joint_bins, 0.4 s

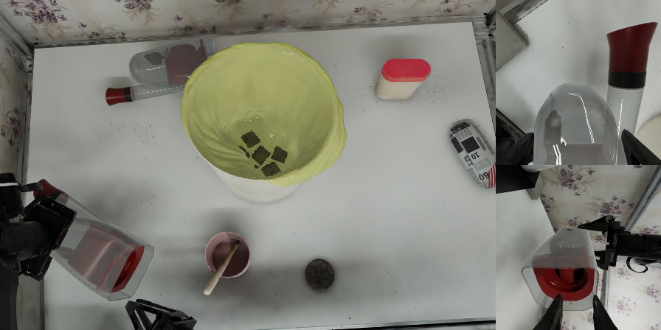R joints 85 105 62 30 29 -89, 115 212 215, 55 82 -17, 1 20 98, 29. L joints 17 77 74 -76 0 -48, 242 373 196, 18 5 -98, 88 -45 14, 81. Camera 152 -1 1013, 26 3 -97, 0 -100 -3

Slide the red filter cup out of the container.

101 113 137 104 86 112 75 122 142 152 121 130 109 105
